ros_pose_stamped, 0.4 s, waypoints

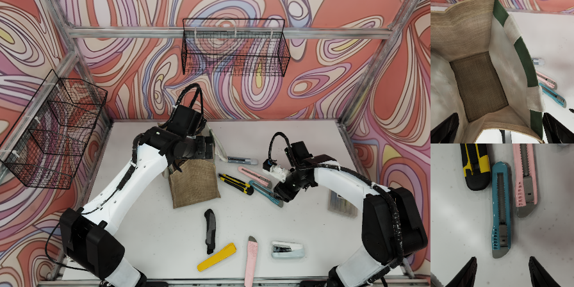R 320 -182 74, 18 23 -96, 76 -65 -1, 60. L 372 122 260, 56 -19 -80, -8 -98 17, 92. Camera -117 60 888, 63 0 -77, 0 -100 0
right_pose: {position: {x: 0.3196, y: -0.1821, z: 0.0745}, orientation: {x: -0.898, y: -0.414, z: -0.132, w: 0.066}}
right_gripper: {position: 0.0598}
left_pose: {position: {x: 0.3717, y: 0.1216, z: 0.2602}, orientation: {x: 0.950, y: -0.015, z: 0.299, w: 0.094}}
left_gripper: {position: 0.0920}

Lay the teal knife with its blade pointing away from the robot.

right_pose: {position: {x: 0.3212, y: -0.1754, z: 0.0130}, orientation: {x: -0.898, y: -0.414, z: -0.133, w: 0.065}}
right_gripper: {position: 0.0595}
